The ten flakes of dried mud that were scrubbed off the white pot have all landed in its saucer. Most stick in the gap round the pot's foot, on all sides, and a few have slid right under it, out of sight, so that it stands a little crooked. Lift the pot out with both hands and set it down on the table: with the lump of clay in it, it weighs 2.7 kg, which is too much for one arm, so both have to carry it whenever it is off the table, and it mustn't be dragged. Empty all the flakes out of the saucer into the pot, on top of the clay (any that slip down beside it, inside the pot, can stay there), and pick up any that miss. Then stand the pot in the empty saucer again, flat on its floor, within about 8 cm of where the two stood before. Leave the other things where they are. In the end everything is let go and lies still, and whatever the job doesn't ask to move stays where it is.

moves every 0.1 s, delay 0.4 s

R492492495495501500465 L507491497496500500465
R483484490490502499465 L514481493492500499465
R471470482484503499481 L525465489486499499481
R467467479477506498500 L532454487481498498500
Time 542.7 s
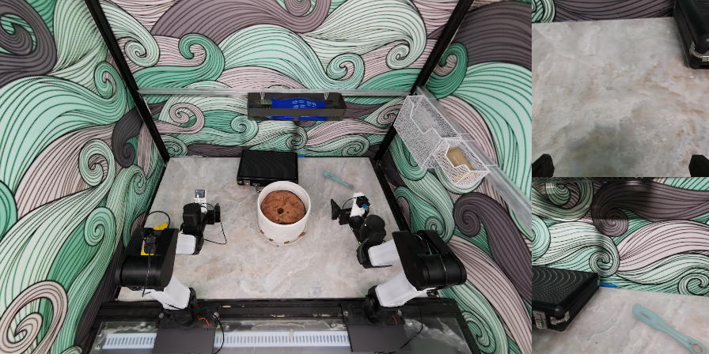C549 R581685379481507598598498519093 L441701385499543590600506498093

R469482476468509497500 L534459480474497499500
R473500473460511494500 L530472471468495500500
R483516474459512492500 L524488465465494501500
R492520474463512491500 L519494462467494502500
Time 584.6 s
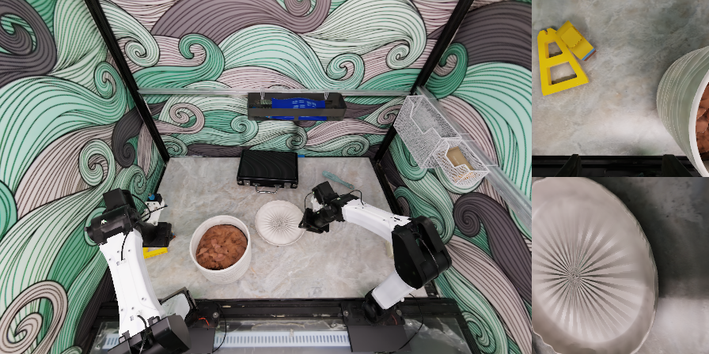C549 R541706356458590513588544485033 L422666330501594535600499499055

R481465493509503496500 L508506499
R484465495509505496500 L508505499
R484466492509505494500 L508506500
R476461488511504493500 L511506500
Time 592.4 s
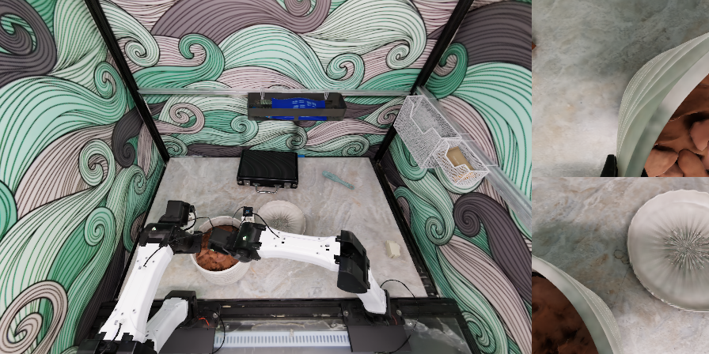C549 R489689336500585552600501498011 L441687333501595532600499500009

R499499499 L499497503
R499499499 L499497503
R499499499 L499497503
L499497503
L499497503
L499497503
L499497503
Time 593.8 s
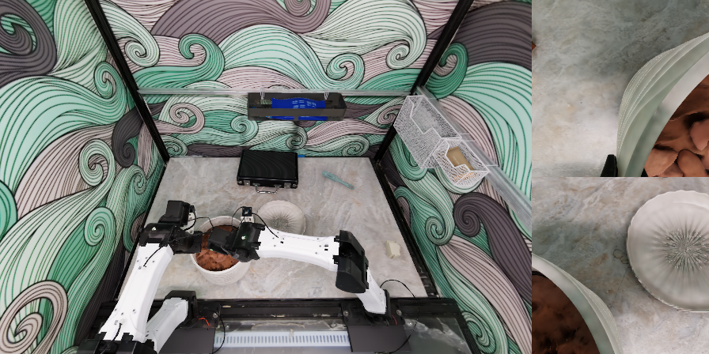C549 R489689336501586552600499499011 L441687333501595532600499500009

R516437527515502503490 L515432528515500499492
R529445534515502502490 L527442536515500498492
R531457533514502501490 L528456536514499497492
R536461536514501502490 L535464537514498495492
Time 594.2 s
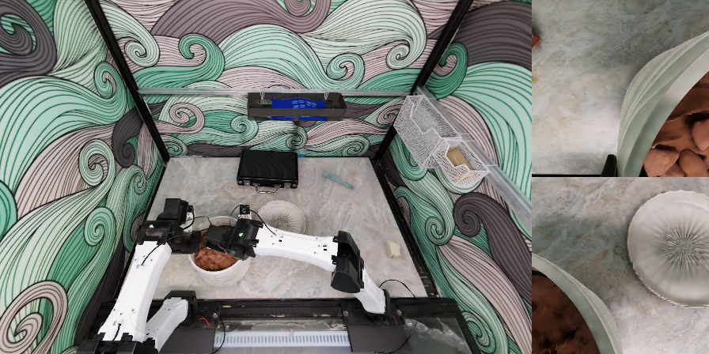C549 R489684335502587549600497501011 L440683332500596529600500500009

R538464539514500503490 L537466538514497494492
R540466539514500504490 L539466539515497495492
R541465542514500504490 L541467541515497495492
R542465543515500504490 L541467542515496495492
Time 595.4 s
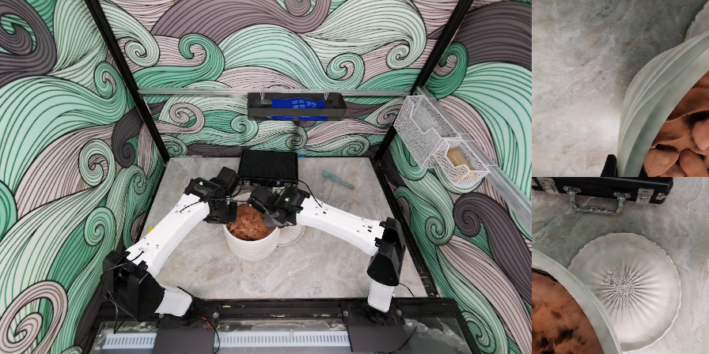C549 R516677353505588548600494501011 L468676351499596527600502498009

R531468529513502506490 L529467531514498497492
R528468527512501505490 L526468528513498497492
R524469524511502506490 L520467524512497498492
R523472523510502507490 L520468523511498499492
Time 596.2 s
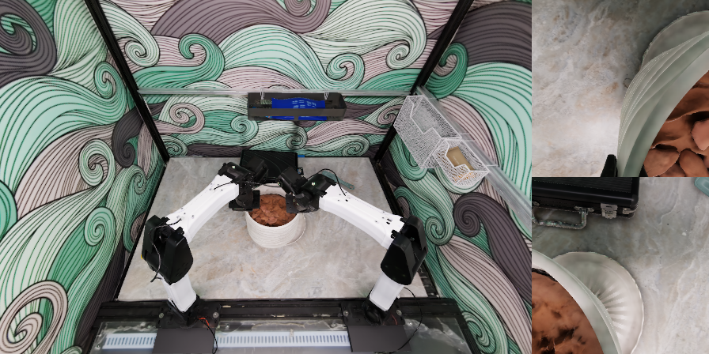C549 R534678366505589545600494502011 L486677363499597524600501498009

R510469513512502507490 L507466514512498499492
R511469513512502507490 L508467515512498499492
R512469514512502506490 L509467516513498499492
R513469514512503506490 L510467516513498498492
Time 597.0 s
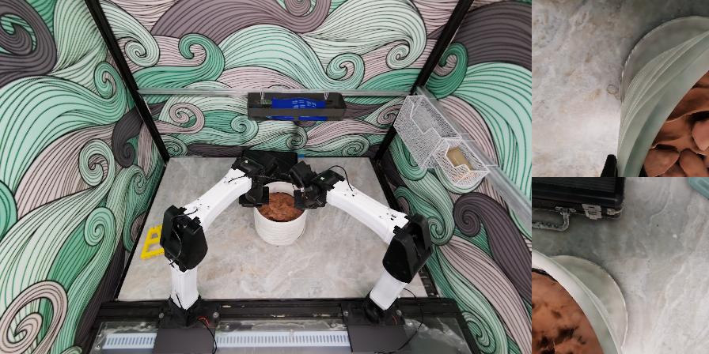C549 R542681370504591541600494503011 L494680368499598521600501499009

R504467509513503507490 L501466510513498499492
R504467509513503507490 L501466510513498499492
R504467509513503507490 L501466510513498499492
R503468509512503506490 L500467511513498499492
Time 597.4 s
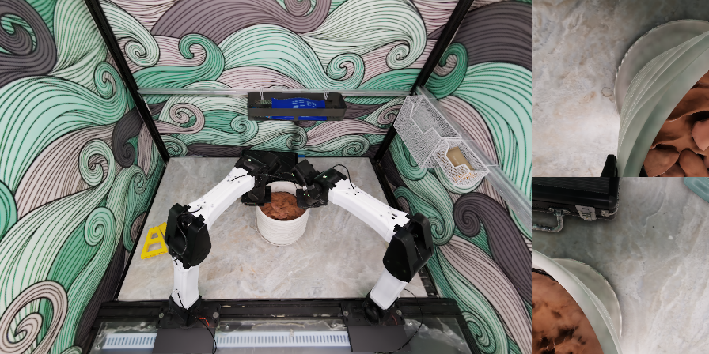C549 R544681371505591541600494502011 L496680369499598520600501499009

R502472510511503505490 L499472511511498498492
R500478509509502505490 L497478510509498498492
R497485507507501504490 L495484507507498498492
R496490506505501504490 L496489505504498498492
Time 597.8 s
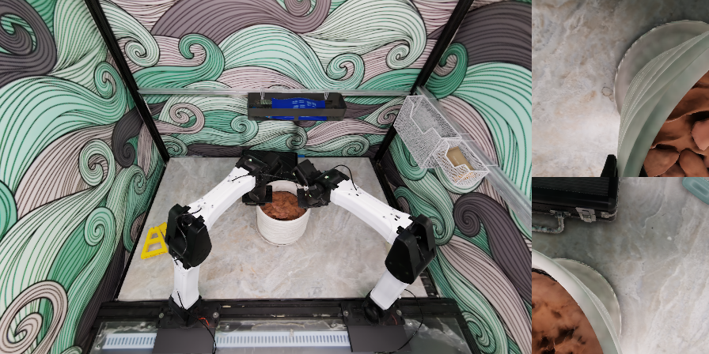C549 R545680371504591542600495502011 L496679368499598521600502499009

R497493505503501503490 L496493503503499498492
R498496503 L498496502
R499498502 L499498501
R499499501
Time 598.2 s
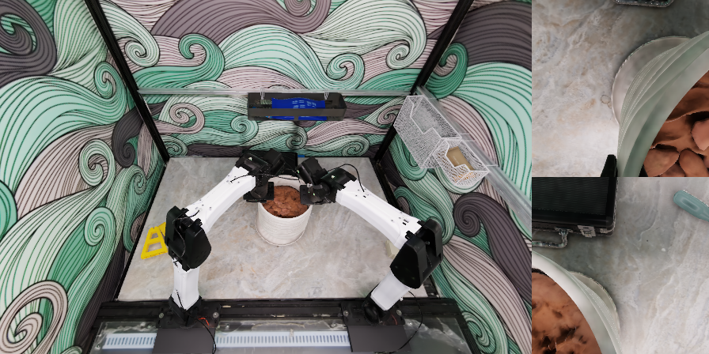C549 R546674373502588548600498501011 L497673370499596529600502498009

hold
hold
hold
hold
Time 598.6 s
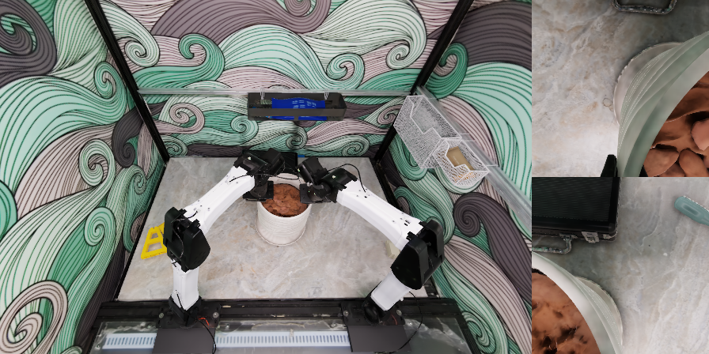C549 R545673373501587550600499500011 L497672371498595531600502499009

hold
L501501499
L501501499
L501501499
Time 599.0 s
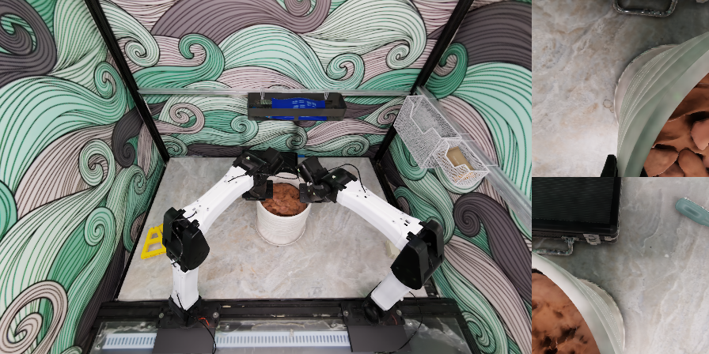C549 R545673374500586550600500500011 L496672371499595532600502499009

L501501499
hold
hold
hold
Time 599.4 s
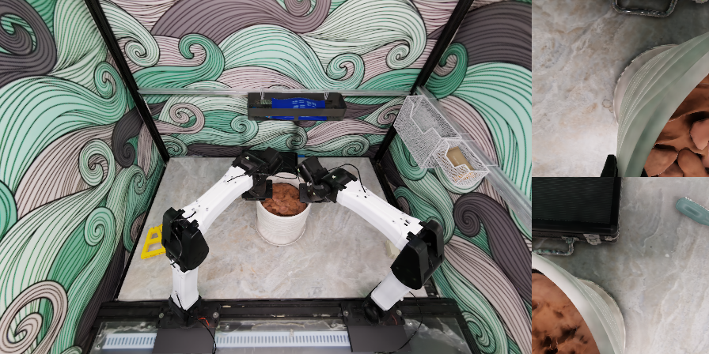C549 R545673374500586550600500500010 L496672371500595531600501499009

hold
R500506501 L500506499
R499511500 L499512499
R499519500 L499520499
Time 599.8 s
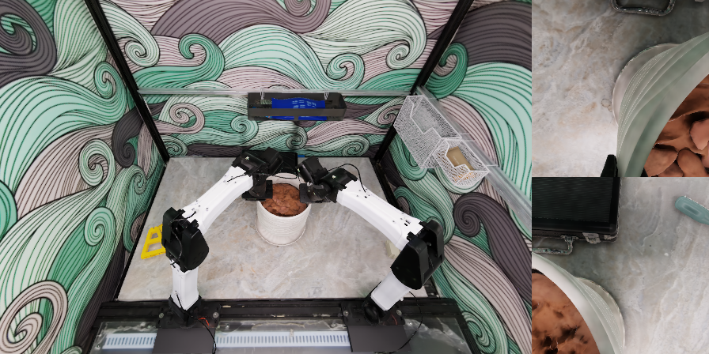C549 R545673373500587550600500500010 L496672371500595531600500499009

R498527500 L498526500
R499532501 L498529502498501502492
R499531502499501500490 L499528503498501502492
R499529503 L499526504
R499527504 L498524504
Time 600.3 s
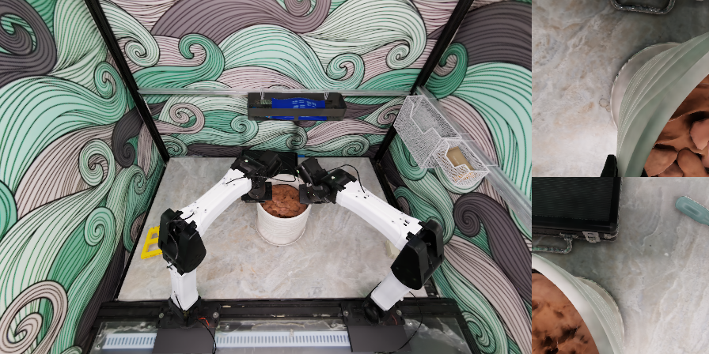C549 R545675373501587550600499501010 L496674370502595531600498500009

R498524505 L498521505499500502492
R498522505499500501490 L497519505498500503492
R498521505 L497518505498500503492
R497523505 L497520505498500503492
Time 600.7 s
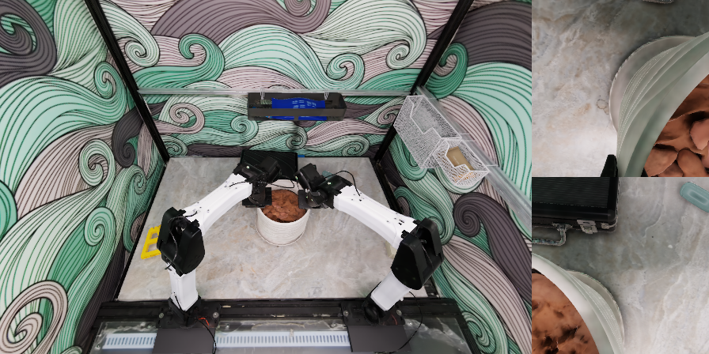C549 R545682372501587549600498500010 L497681370502595530600498500009

R497525505 L497522504497500503492
R497526505 L497523504497500503492
R498526505 L497523504497500503492
R498526504 L497523503496500503492
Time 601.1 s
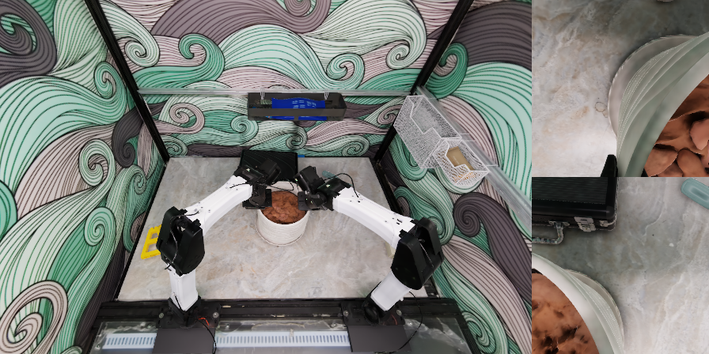C549 R545684373502587549600498500010 L497684370503595530600497500009

R498523504 L497520503496500503492
R498521503 L497518502496500503492
R498520503 L497518502496500503492
R499520503 L498518501496501503492
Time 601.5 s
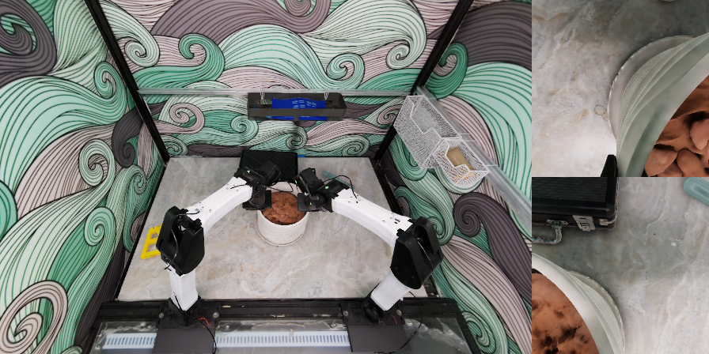C549 R545686373501587549600499500010 L497686371503595531600497500009

R499520502497499500490 L498518501496501503492
R499520502497499500490 L498518501496500503492
R499520502497499500490 L498518501496500503492
R499519502497499500490 L498517500496500503492
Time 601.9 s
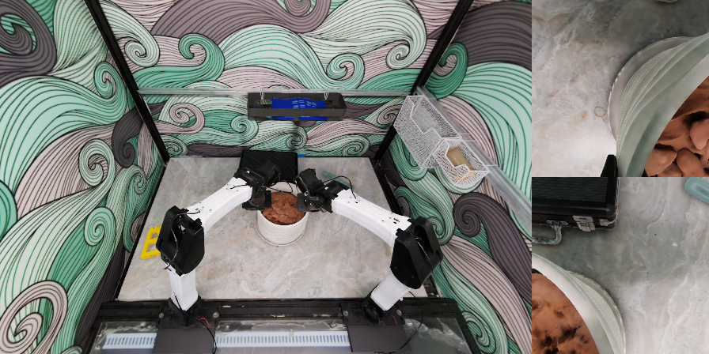C549 R545687373501587550600499499010 L496686371503595531600497500009

R499518501497499499490 L498517500496501503492
R499518500497500499490 L498517500496501504492
R499517500497500499490 L498518499495501504492
R499517500497500499490 L498517499495501504492
R499517500497500499540 L498517499495501504540
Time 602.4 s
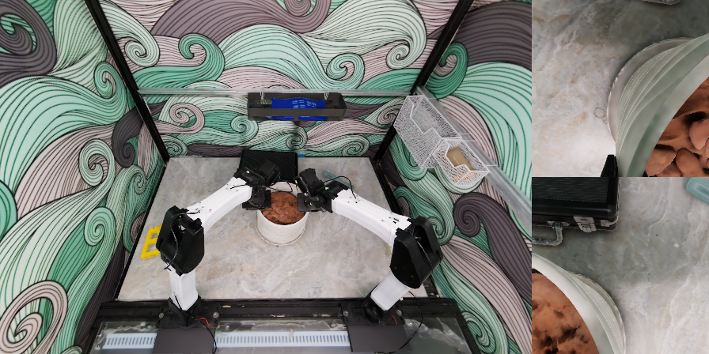C549 R545687374500587550600500500010 L496686371503595531600497501009

R500517500497500499540 L498517499495502504540
R501518496495500498536 L498520496494502504537
R503524483490498494509 L499535483488504508511
R504521479489498494505 L499540478485504509506
R505515481491498495500 L498539480485503508500
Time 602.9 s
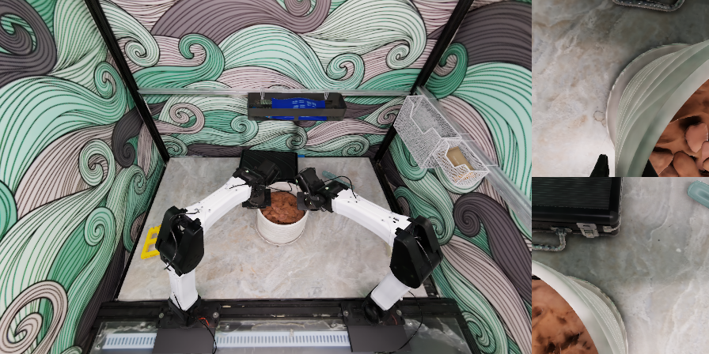C549 R544686377498584554600503499034 L496684374505593536600494502033

R504509483493499496500 L498534482487502507500
R503507485494499497500 L499521486491502504500
R503496484494499497500 L500497491496501501500
R503485484494499498500 L502478494
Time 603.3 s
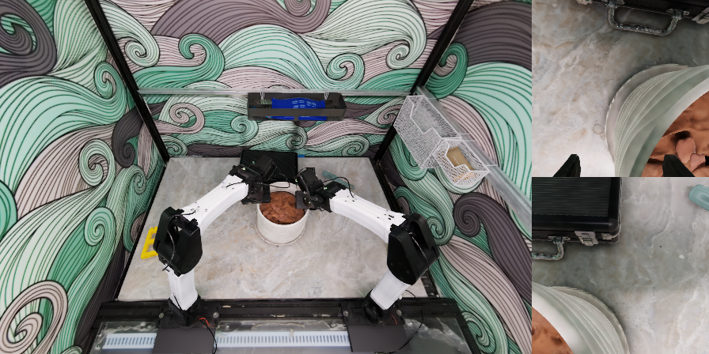C549 R544689379499584554600503498057 L496682377506592539600493502057

R502462482494499498500 L502454494
R501438484 L504432494503500498500
R511425485503500502500 L491426490505499498500
R526428480505501502500 L476433483505499500500
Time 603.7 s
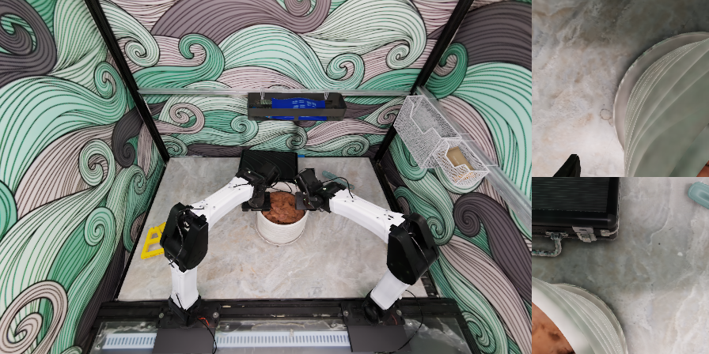C549 R545690377501586551600500499057 L495690371499596527600501500057

R533452478503501501500 L467457481503498502500
R529470485503501500500 L469470486504498501500
R522485493 L475479495506498500500
R517494495502500499500 L478488500506498500500
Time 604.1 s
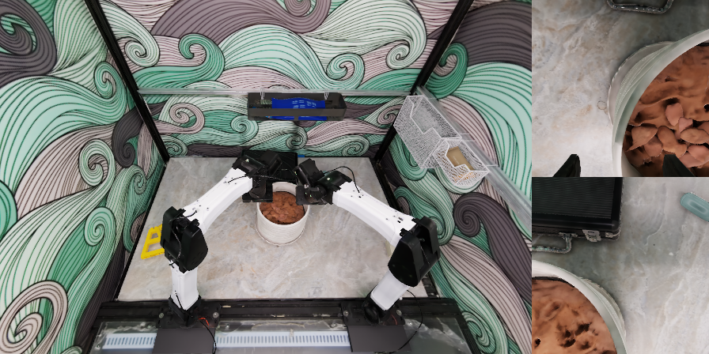C549 R544675373501587550600499500057 L496673371502595530600498499057

R515495496 L482491502506498500500
R514492497503500501500 L485489504507498499500
R513488499505500502500 L486486505508498499500
R512488499505500502500 L486485506508498498500
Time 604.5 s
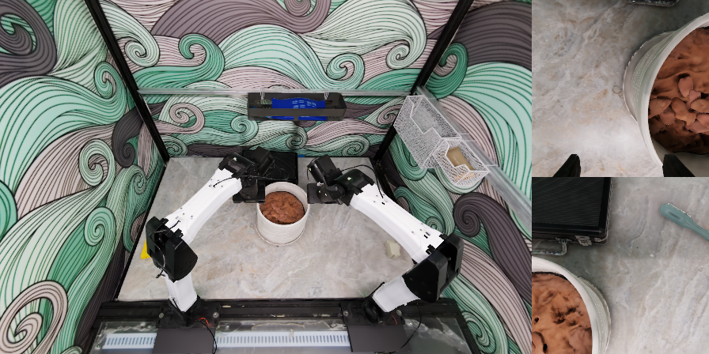C549 R551667369501585553600499500057 L490666365501595531600499498057

R508488500505500502500 L489486507508498498500
R505489501504500503500 L491487507507498498500
R503490502504501503500 L494488507507498498500
R503491502503501503500 L495488507506498499500
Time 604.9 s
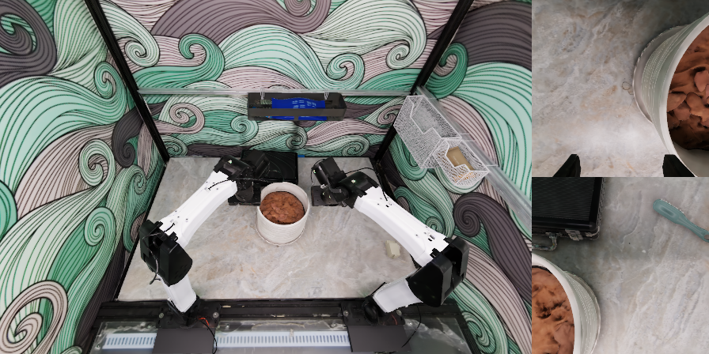C549 R555668368502585552600497500057 L486667363500595530600501498057

R503490502503501503500 L494488507506497499500
R503490501503501503500 L494487507506497498500
R502491501503500502500 L495488506506498498500
R500493501 L497490505504498498500
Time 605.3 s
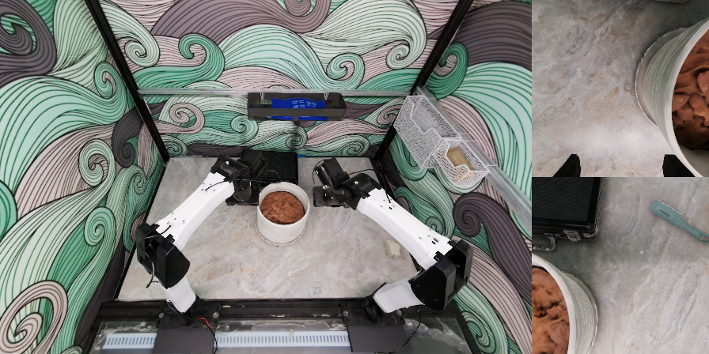C549 R556667367502585553600497501057 L485667363500595532600501497057

R499497501 L499495503
L501500502
L501500502
L502500502
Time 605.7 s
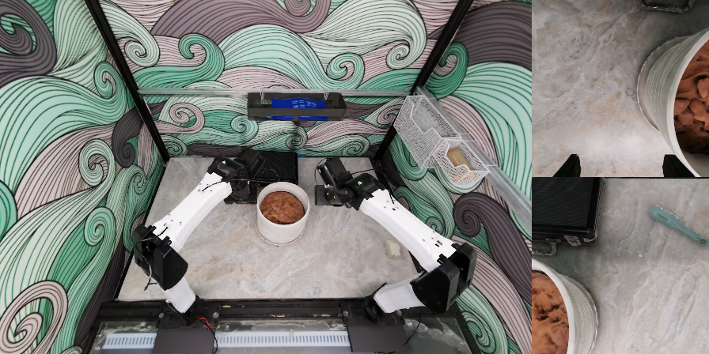C549 R557665367501583555600499500057 L484664364501594535600500499057

L502500501
L501502501
L501503500
L501503500
L501503500
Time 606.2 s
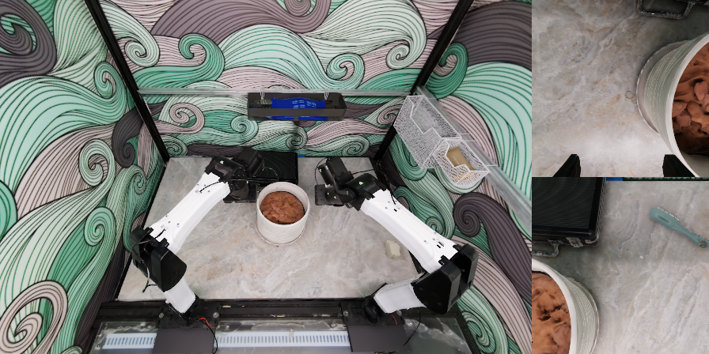C549 R557665368500583556600499500057 L483663365501593537600499500057

L500502499
hold
hold
hold
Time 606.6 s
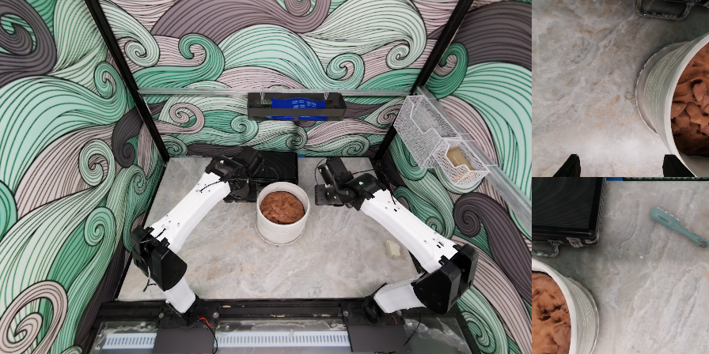C549 R557665368500583556600499500057 L484663365501593537600499500057

hold
hold
hold
hold
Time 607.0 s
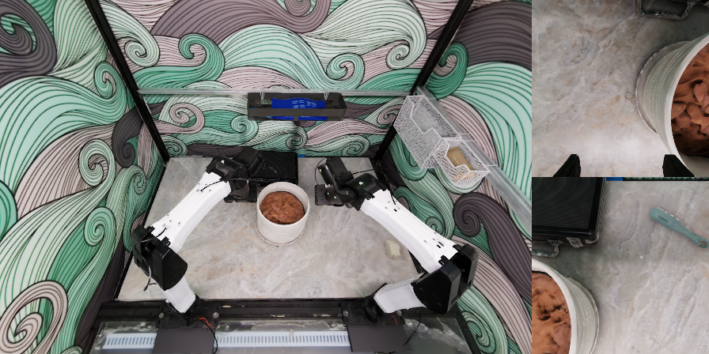C549 R557665368500583556600499500057 L484663365501593537600499500057

hold
hold
hold
hold
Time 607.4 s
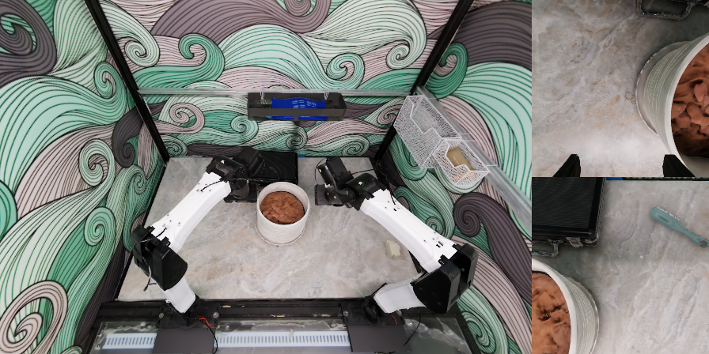C549 R557665368501583555600499500057 L484663365501593537600499500057

hold
hold
hold
hold
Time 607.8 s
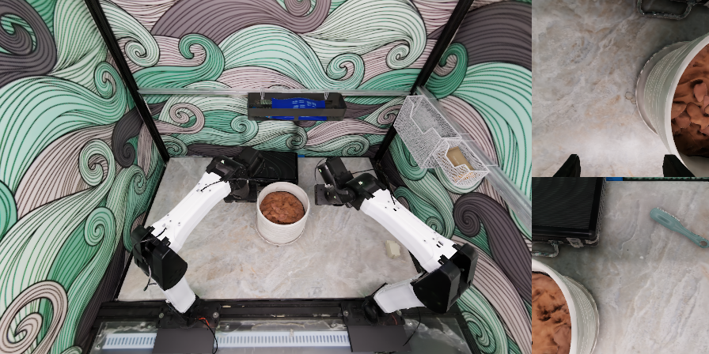C549 R557665368500583556600499500057 L484663365501593537600499500057

done
